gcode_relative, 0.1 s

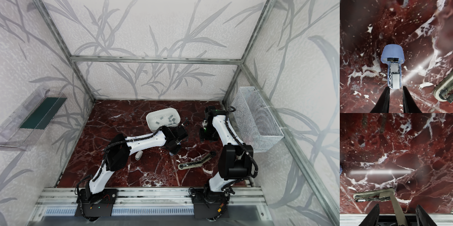R 276 -305 136, -2 0 -100, -1 -100 0, 50. L 257 -111 58, 19 -16 -97, -68 -73 -1, 19. Camera -130 -64 901, 63 -2 -78, -1 -100 3

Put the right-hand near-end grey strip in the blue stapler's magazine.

T1 G91 G1 X0.0 Y0.0 Z0.0 A0.0 B0.0 C0.0 S50.4
T2 G91 G1 X0.7 Y0.1 Z-2.4 A0.1 B0.1 C0.0 S12.8
